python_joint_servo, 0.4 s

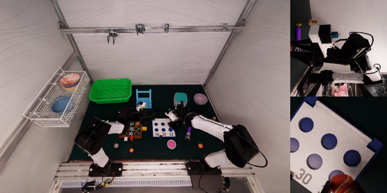R joints 29 83 47 -30 -4 -6, 272 -141 73, 30 26 -92, 59 -81 -3, 31. L joints -28 96 35 61 58 -90, 272 3 209, 8 -100 0, 0 0 100, 45. Camera -129 57 874, 65 0 -76, -1 -100 -1
right.servo_j([0.508, 1.455, 0.816, -0.523, -0.077, -0.109])
right.gripper.move(0.031)
left.servo_j([-0.481, 1.676, 0.609, 1.065, 1.016, -1.573])
left.gripper.move(0.045)

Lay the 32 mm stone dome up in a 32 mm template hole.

right.servo_j([0.548, 1.543, 0.870, -0.611, -0.006, -0.017])
right.gripper.move(0.027)
left.gripper.move(0.046)
